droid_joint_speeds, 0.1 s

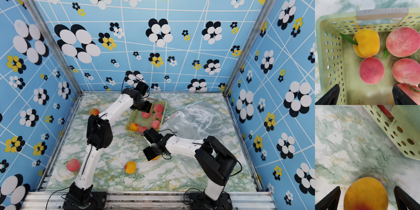R joints 49 100 57 -25 0 14, 243 -18 40, 24 28 -93, 59 -80 -9, 81. L joints -28 140 133 -60 -3 -10, 505 49 106, 36 -13 -92, -30 -95 2, 81. Camera -118 -50 904, 63 1 -77, 1 -100 0

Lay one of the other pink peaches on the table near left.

[-0.06, -0.62, 0.06, -0.64, 0.03, -0.14, 0.11, -0.06, 0.06, -0.41, 0.53, -0.01, -0.06, 0.11]
